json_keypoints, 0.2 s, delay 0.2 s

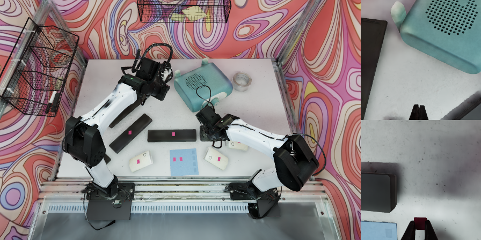R 235 -116 70, 29 11 -95, 4 -99 -11, 10. L 400 78 190, 48 -34 -81, -54 -84 3, 0. Camera -142 -2 945, 46 1 -89, 0 -100 -1
{"right": {"points": [200.4, -129.9, 183.8, 234.6, -101.1, 71.4, 235.8, -131.3, 68.1]}, "left": {"points": [342.6, 119.2, 287.2, 394.5, 70.1, 190.3, 405.4, 86.9, 189.7]}}

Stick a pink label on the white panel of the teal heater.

{"right": {"points": [223.9, -171.2, 193.7, 288.2, -130.4, 100.5, 291.1, -149.7, 96.2]}, "left": {"points": [355.6, 85.0, 277.7, 403.3, 36.7, 178.2, 414.4, 53.3, 177.6]}}
